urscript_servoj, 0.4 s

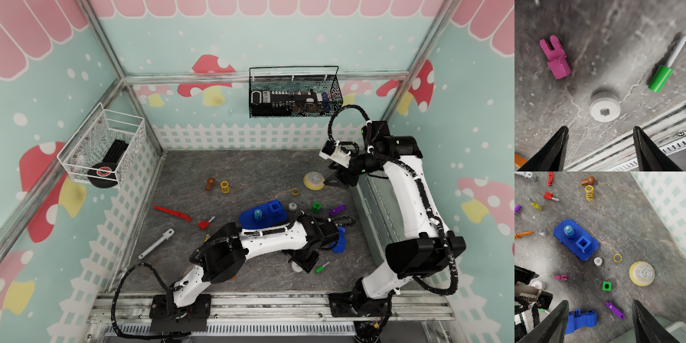R joints 2 95 109 -83 -32 -57, 340 -202 300, 30 53 -79, 90 -43 5, 63. L joints -72 127 107 -70 1 -28, 136 -104 61, 0 -2 -100, -68 -74 2, 66. Camera -115 47 883, 63 -1 -78, -1 -100 0
servoj([0.0318, 1.6494, 1.8975, -1.4444, -0.5624, -1.0034]) # right
rq_move(82) # right
servoj([-1.2555, 2.2083, 1.8649, -1.2208, 0.0168, -0.4903]) # left
rq_move(75) # left

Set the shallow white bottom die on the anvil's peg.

rq_move(81) # right
servoj([-1.2615, 2.1935, 1.8428, -1.2143, 0.0167, -0.5164]) # left
rq_move(74) # left
